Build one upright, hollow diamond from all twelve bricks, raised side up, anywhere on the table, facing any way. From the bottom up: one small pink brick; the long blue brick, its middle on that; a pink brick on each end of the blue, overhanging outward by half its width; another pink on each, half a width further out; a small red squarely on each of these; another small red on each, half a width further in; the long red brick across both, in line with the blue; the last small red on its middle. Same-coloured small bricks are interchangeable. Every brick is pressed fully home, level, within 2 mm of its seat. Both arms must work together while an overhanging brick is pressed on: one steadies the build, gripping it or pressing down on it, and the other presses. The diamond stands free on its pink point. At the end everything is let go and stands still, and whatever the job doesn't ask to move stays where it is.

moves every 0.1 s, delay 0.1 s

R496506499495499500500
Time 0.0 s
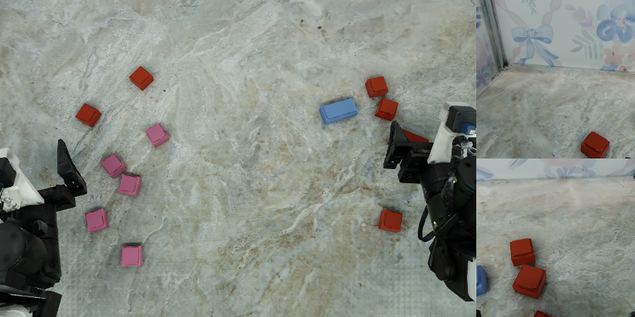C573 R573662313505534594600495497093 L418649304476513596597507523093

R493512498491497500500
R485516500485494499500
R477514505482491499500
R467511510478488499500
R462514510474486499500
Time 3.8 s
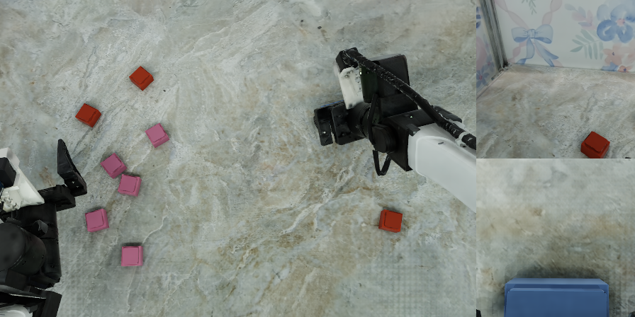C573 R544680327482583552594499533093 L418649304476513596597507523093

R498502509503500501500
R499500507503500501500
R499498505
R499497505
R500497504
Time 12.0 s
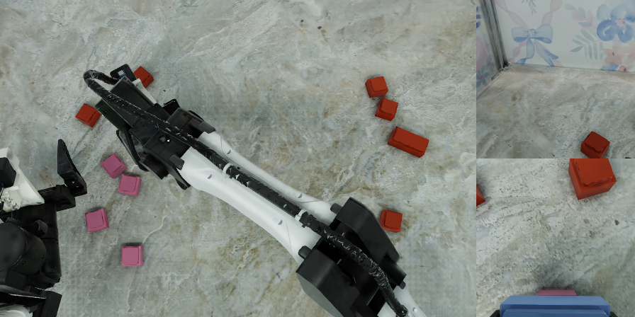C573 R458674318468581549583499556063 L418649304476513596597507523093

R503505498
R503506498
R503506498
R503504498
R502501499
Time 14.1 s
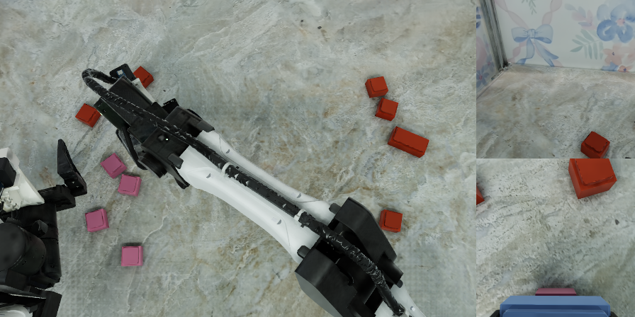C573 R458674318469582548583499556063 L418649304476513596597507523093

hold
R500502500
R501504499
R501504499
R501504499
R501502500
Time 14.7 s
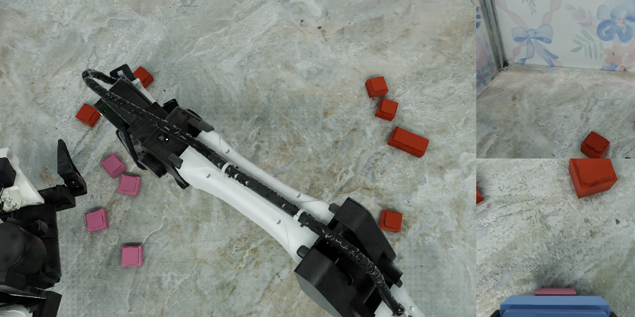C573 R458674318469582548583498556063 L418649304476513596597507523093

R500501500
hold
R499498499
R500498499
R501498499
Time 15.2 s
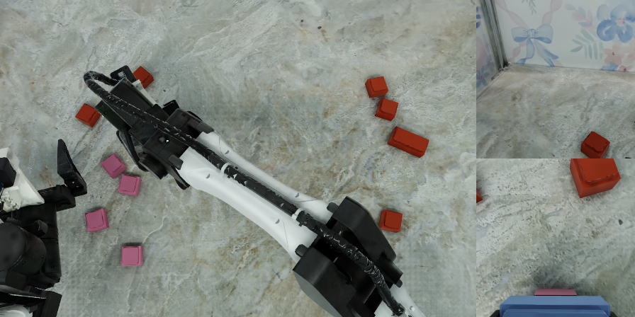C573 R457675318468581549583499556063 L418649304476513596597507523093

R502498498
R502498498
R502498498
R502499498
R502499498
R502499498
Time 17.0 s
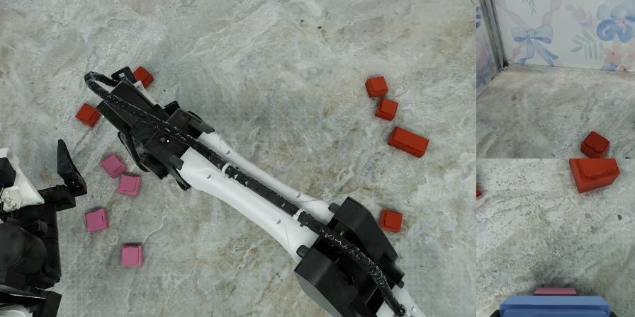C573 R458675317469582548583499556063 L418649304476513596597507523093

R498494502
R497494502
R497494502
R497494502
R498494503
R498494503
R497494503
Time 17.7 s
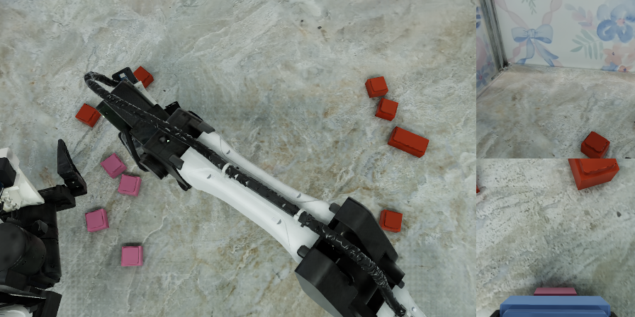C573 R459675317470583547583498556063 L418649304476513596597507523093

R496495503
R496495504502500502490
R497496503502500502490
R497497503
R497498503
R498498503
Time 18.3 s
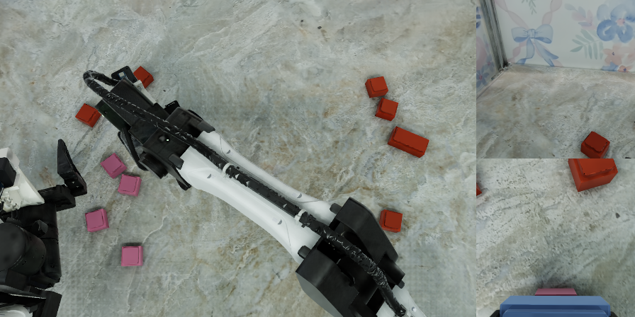C573 R459674317469583547583498556063 L418649304476513596597507523093

R498498502
hold
hold
hold
hold
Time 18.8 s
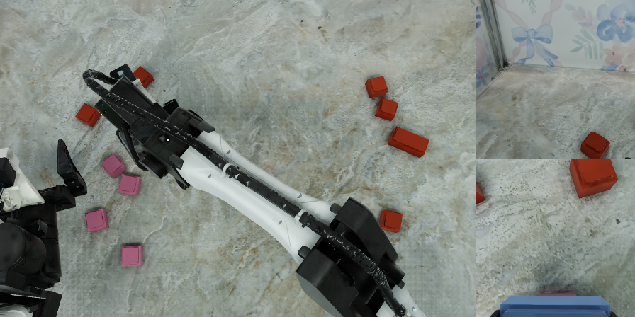C573 R458674318468582548583499556063 L418649304476513596597507523093

R503502498
R505504497
R505504496
R503501497
R501498499
R501499499
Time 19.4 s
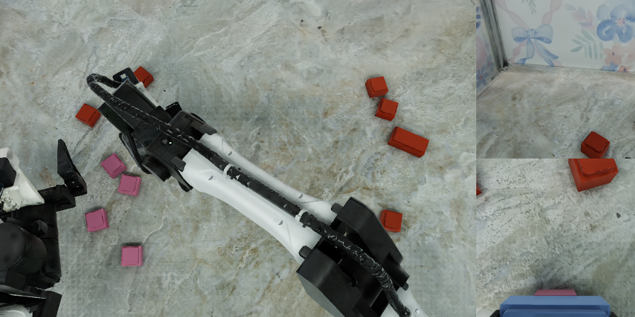C573 R459675317468582548583499556063 L418649304476513596597507523093

R502500498
R502500498
hold
hold
hold
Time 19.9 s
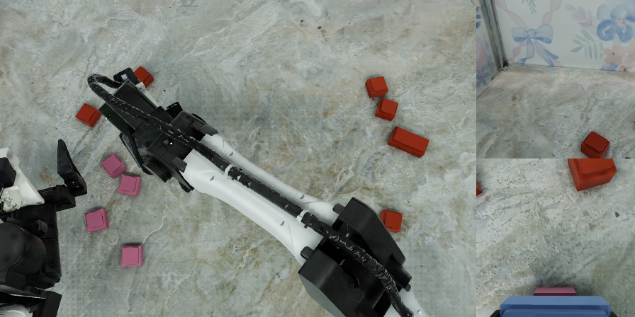C573 R459675317468582548583499556063 L418649304476513596597507523093

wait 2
R500503500
R500504501
R500504501
R500503501
R500503500
R500503500
R500503500
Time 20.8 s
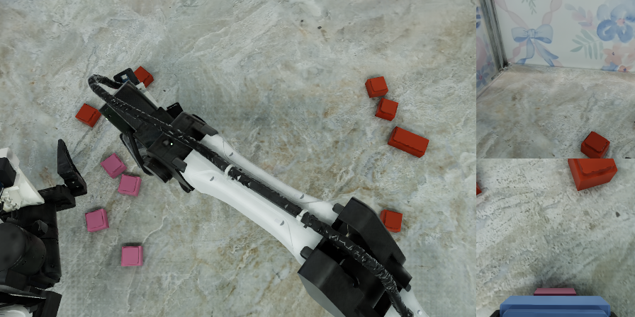C573 R459675317468581548583499556063 L418649304476513596597507523093

R500503500
R500502500
R500502500
R500502500
R500502500
R500502500
R500502500
R500502500
R500502500
R500502500
hold
R500502500
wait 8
R502507498498500498490
R505513495497500497490
R507519493495500496490
R509524491494499494490
R510527489494499494490
R509527489494499494490
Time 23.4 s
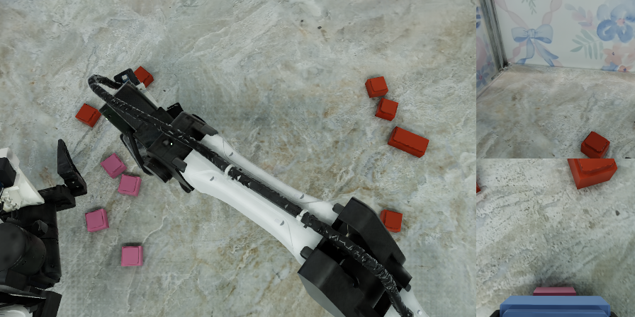C573 R459675317468582548583499556063 L418649304476513596597507523093

R510530488493499493490
R512532487492499493490
R513534486492499492490
R514537485491499491490
R514540483490499491490
R515540483490499491490
R514539484491499491490
R514539484491499491490
R514539484491499491490
R515539484491499491490
R515539484491499491490
R514537484491499491490
R513533486491499492490
R513533486492500492490
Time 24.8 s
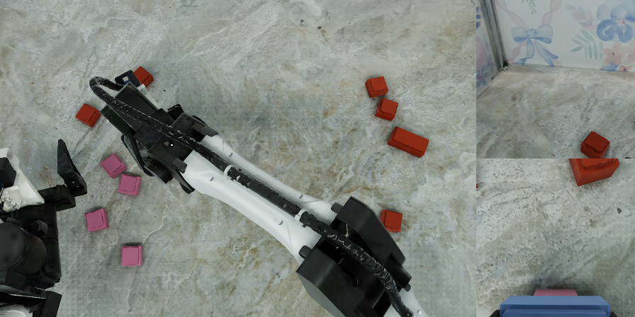C573 R459676317469582548583499556063 L418649304476513596597507523093

R507516494496500496490
R499499501500500500490
R502498500
R503496497499500498490
R503487497
R503478497499501499490
R506471496500503501490
R506464496503505504490
R513463489505509506490
R521461482506513506490
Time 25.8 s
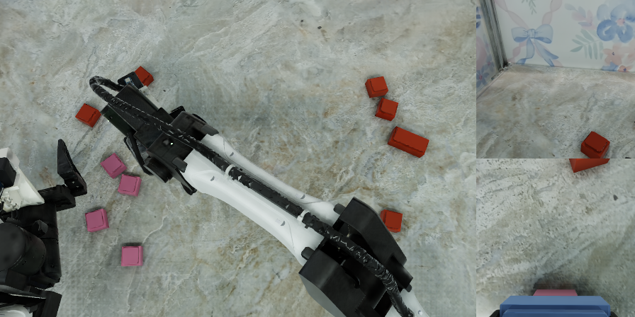C573 R462676314472584546583498555063 L418649304476513596597507523093

R529463474506516506490
R531465470508518507490
R536466464509521509490
R540468460509523509490
R542470458509523509490
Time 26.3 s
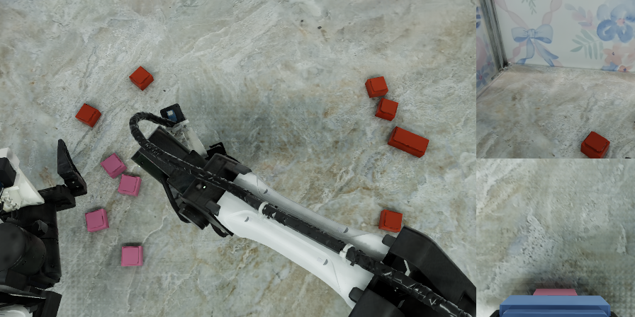C573 R480676298483586548591495541063 L418649304476513596597507523093

R542472458509523509490
R534475467510520509490
R526478474509517509490
R512482488509512509490
R504485496508508508490
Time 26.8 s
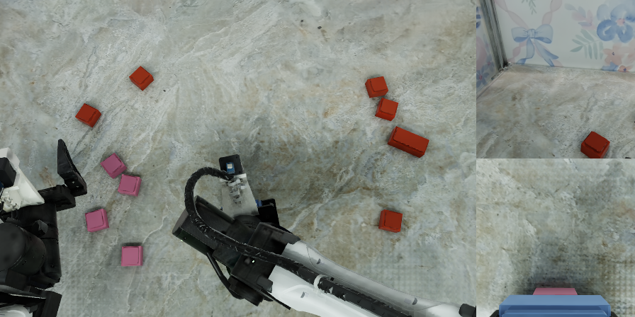C573 R498676280493585553597494522063 L418649304476513596597507523093

R498488502507505507490
R498491503505503506490
R498493503504502505490
R498495502504502504490
R499496502503502503490
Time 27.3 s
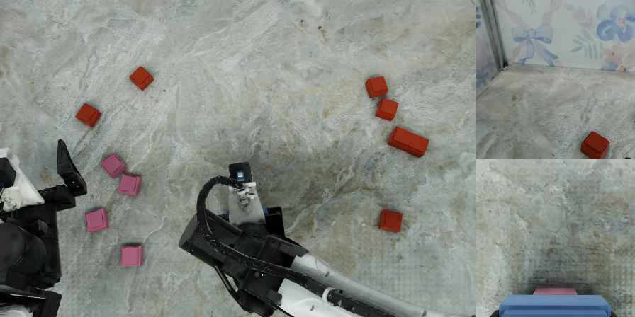C573 R499676279493583556598497518063 L418649304476513596597507523093

R499497502503502503490
R499497502502502503490
R499497502502502503490
R499497502502502503490
R499497501502502503490
R499497501502502503490
R499497502502502503490
R499497502502502503490
R499497502502502503490
R500498501501501501490 L501507497495500500500
R500499500500500500490 L502515494491500500500
R500499500500500500524 L504519489485500500500
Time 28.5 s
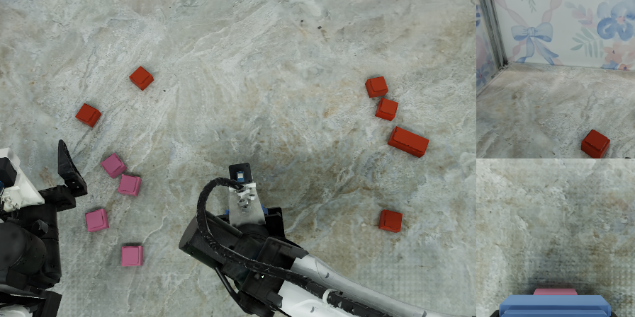C573 R499676279493582557598497518063 L418650304476515596597508523093

R500499501500500500524 L507521484482500499500
R501493500500500500521 L508521480479500499500
R499480501501500501500 L509523477476500499500
R492461505504498505500 L510524476474500499494
R488446508505495507500 L511522476474499498494
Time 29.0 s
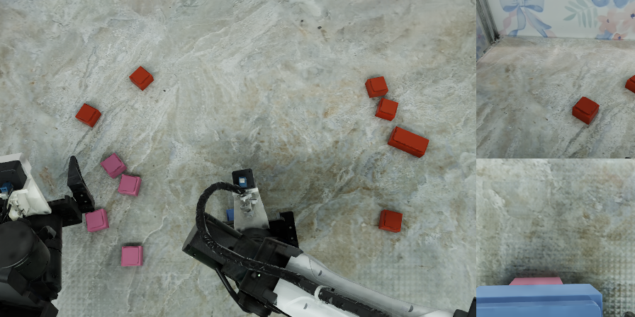C573 R502681276499585552598490519085 L423654299480532592598509518091

R481433513509487514500 L511522473472499498493
R476427516513479520500 L510523470471499498500
R482435514516468525500 L511522466469499498495
R489449512518460526500 L513521462467499498500
R496460508520455526500 L517521458464500498494
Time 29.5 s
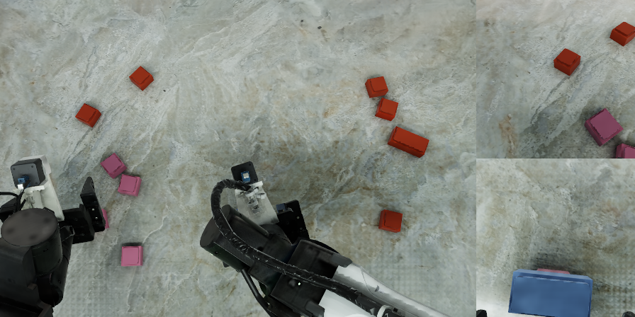C573 R503668276479583552592499539085 L430658292485559580599509512082

R493459507522451528500 L520520454461501497495
R491457507523451530500 L522521450458502496492
R490454506525452530500 L524522447455502496494
R490454504526453529500 L525521447455503496493
R492455501526453528500 L525518448456503496495
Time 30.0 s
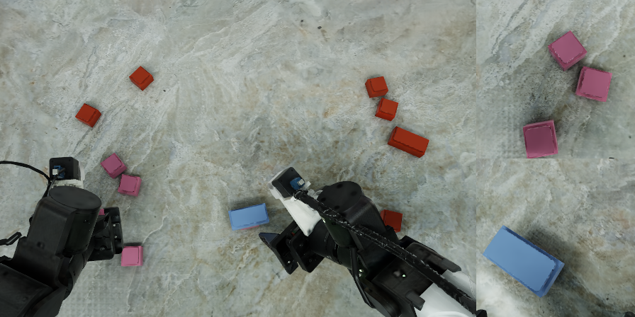C573 R515670276436568535560516578085 L443665279494590543600505502071

R493457501527454528500 L522515453461502497494
R494463500527454528500 L520511457465502497500
R492474498525455526500 L516509466473502498500
R489477500525456526500 L511507473478501499500
R485477506525462524506 L506506480485501500500
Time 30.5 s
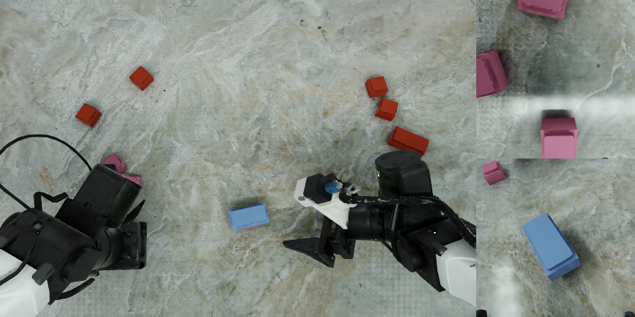C573 R518670276411545505514516598085 L452671269501600508600499497065

R485481508523468521506 L502505485489500501500
R486485507518477517500 L500503488493500502500
R487489508515484513500 L499501491494500502500
R489490507511491510500 L498499492495499502500
R489491508509495508500 L497499492495499502500
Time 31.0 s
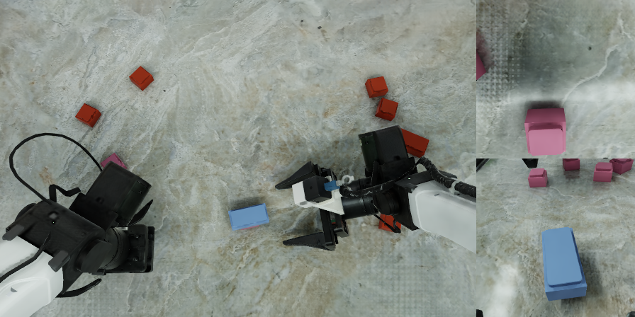C573 R515674278407533486487505599091 L454673267502600502600498496065

R491489508508497507500 L496498493496499502500
R491489507507498506500 L496498493496499502500
R492486506506498506500 L497499494497499502500
R492485505506498506500 L498499496497500502500
R493485505505498506500 L498500497
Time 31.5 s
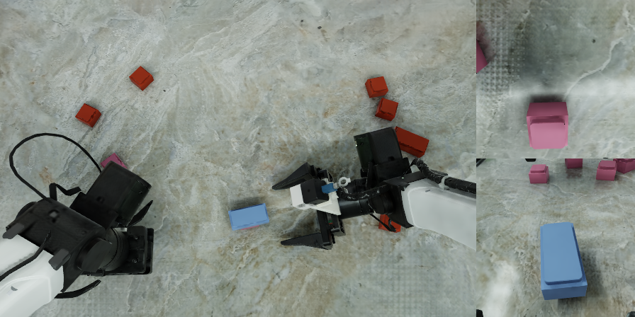C573 R514676279406532485485502599091 L453672266501600499600499497065

R494485504504498505500
R494485504504498505500
R494484504504498505500
R494485504504499505500
R496487505504499504500
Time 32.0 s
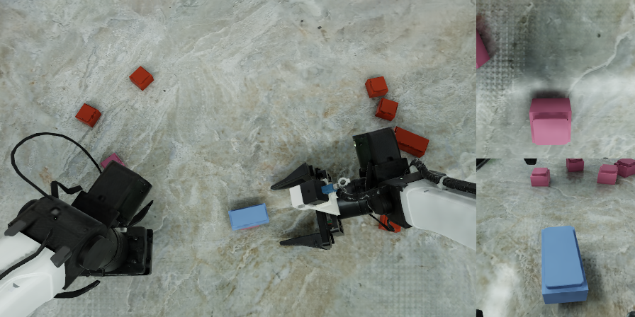C573 R514675278406530484484502599091 L453672265500600498600499497065

R497489506504500503500
R499491505503500501500
R499492504
R500495503
hold
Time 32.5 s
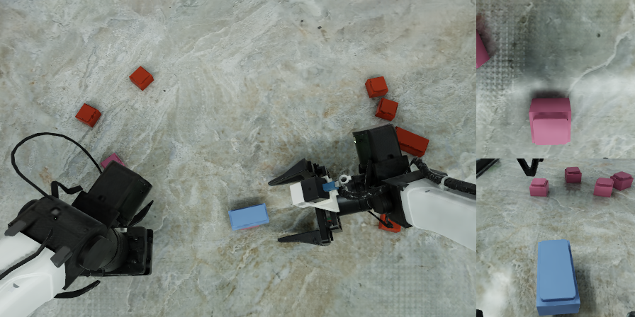C573 R513672280405528485483498599091 L453672265500600498600499497065

R500502499
R501502499
R501502499
R500502499
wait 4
R498503501 L501504502501500499500
R495505501500499500500 L502507504502500499500
R491508500500498500493 L502513504
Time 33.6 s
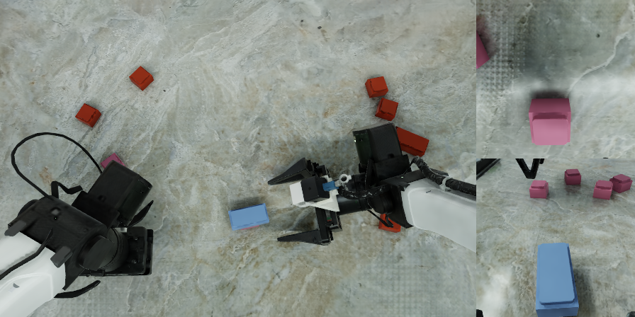C573 R512672279405528484483498599091 L453673266501600498600499497065

R488512501501497500493 L501518503
R488515501500497500491 L500521502
R490516501499497499495 L499520501500499500500
R492514501499498499494 L498517501
R493513502 L498514502500499501500
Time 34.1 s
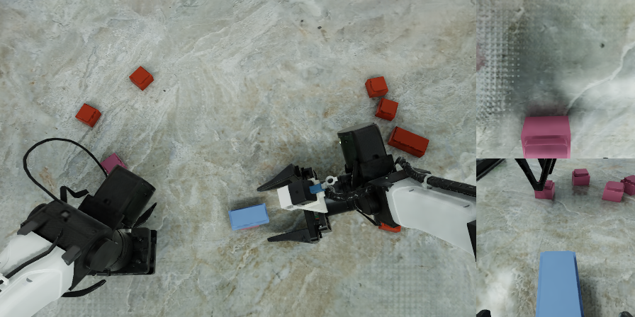C573 R508674279406527480478497598080 L454678266501600499600499497065

R494512501500499499500 L498512501
R496512501 L498512500498499501500
R498511502 L497509499
R499510502 L497507498
R500509502 L497505498
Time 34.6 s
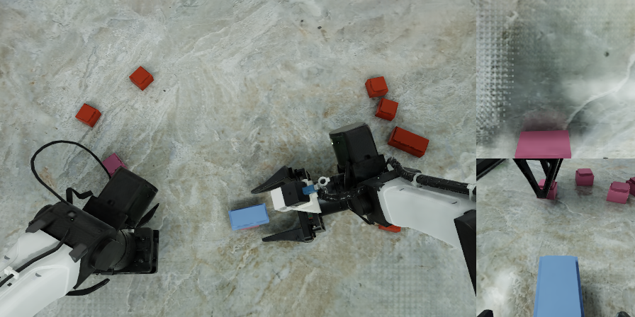C573 R506675278406527478477497597078 L454681267501600499600499497065

R500509502 L497505497
R500509501 L497505497
R500509501 L497505497
R500508501 L497504497
R500505501 L498503498
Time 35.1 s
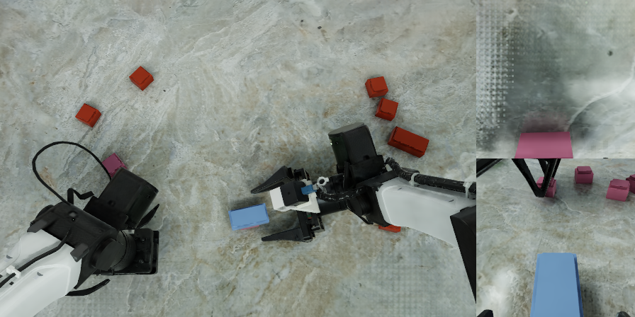C573 R506677279406528478477497597078 L454682266501600498600499496065

R500503501
hold
hold
hold
hold
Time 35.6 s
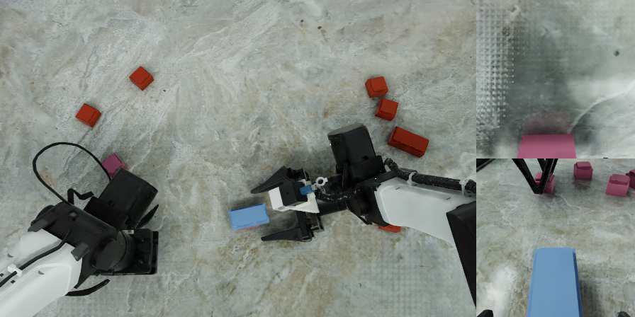C573 R506678279406528479477497597078 L453682266501600498600499497065

hold
hold
R500499500499499500460 L500500500500500500460
R500499500499499500460 L500500500500500500460
R501500499499499500460 L500500500500500500460
R501501497499499500461 L500500500500500500470
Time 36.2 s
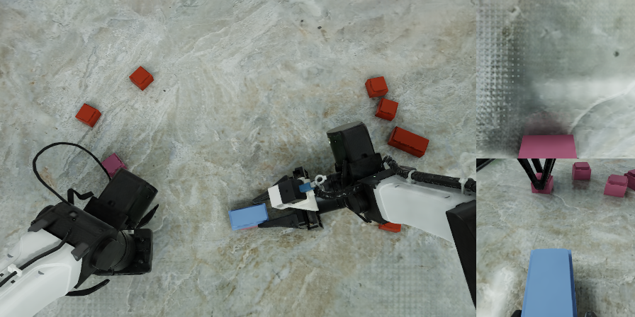C573 R505677280406528479477497597035 L453682266501600498600499497031

R501501497499500501469 L500500500500500500471
R501501497499500500469 L500500500500500500471
R501501497499500500469
R501502497 L499495498499499501490
R501502497 L497490495498499502490
R501502497 L501479496498497502490
R501502497 L507469499498496502490
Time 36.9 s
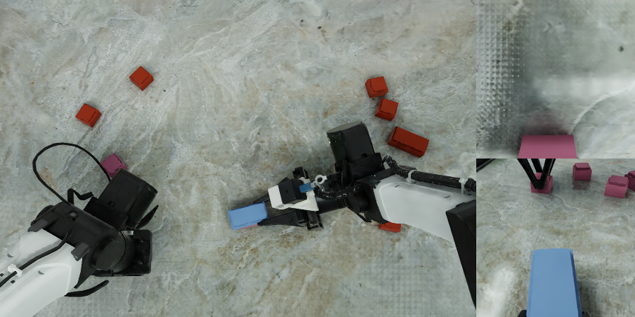C573 R505677279406528478477497597032 L453682265500600496600500497030

R501502498 L525461507501493501490
R501502499 L539460511502490500490
L556468513501488501490
L564478514499486502490
L567484514498487502490
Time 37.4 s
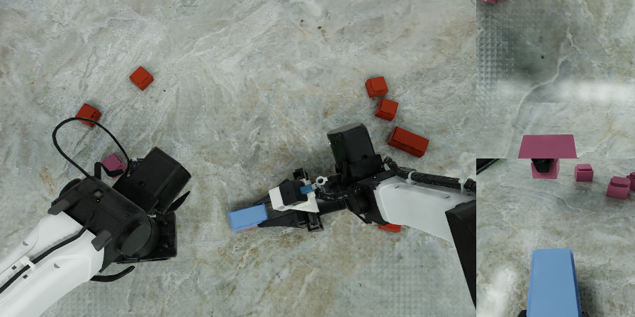C573 R506677279406527478476497597032 L470669272501600498600499505030

L565485513499487502490
L553487511499489501490
L543491508500491500490
L526498503499494501490
L517502500499496501490
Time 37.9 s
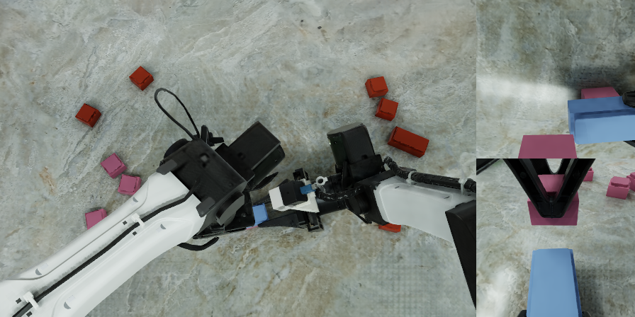C573 R506677279406527478476497597032 L491666280502600500599498514030

L510504498
L507504498
L506502498
L505502498
L505501498
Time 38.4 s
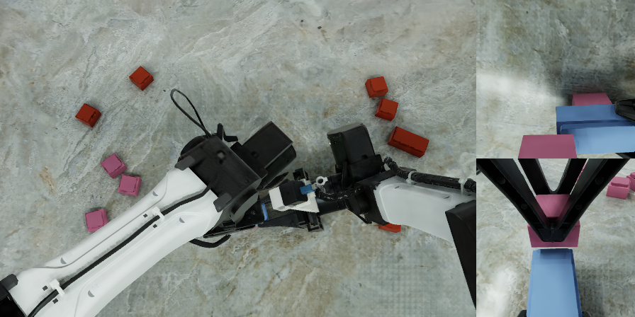C573 R506677279406527478476497597032 L493669280501600498599500516030

L505501497
L504501496
L503501496
L503501496
L503501496
L503501497
L501501498
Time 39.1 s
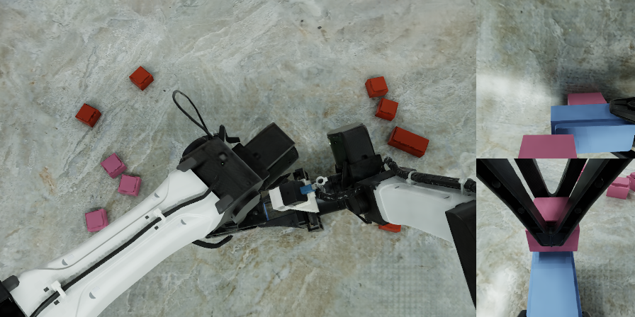C573 R506677279406527478476497597031 L494669280501600499599499516031

hold
hold
hold
L500502501500498501490
L501505502500497501490
L501504502
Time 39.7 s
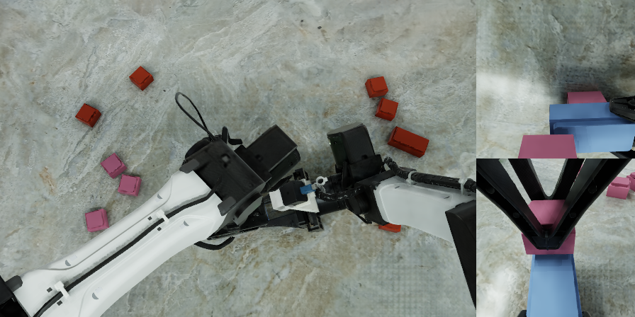C573 R506677279406527478476497597031 L494670279500600498598500518031

L501502503
L501498503
L502497503
L501498503
L501497503
L501498503
L501498502
L501498502
L501498502
L500498502
